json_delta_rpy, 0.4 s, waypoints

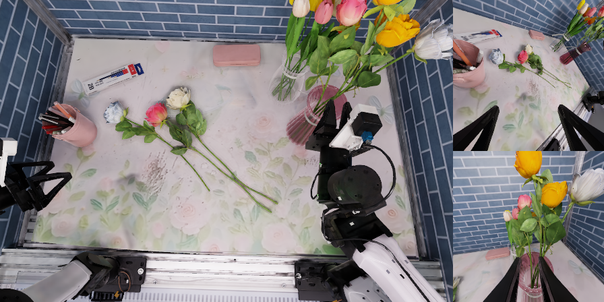R 368 -232 289, 99 -14 0, -14 -99 -4, 28. L 236 380 196, 59 -59 -54, -35 -80 49, 92. Camera 146 -9 747, 26 0 -96, 3 -100 1

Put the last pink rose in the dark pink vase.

{"right": {"position": {"x": -37.5, "y": 72.3, "z": -18.2}, "rotation": {"roll": -8.1, "pitch": 23.8, "yaw": 12.8}}, "left": {"position": {"x": 0.2, "y": 0.2, "z": 0.2}}}
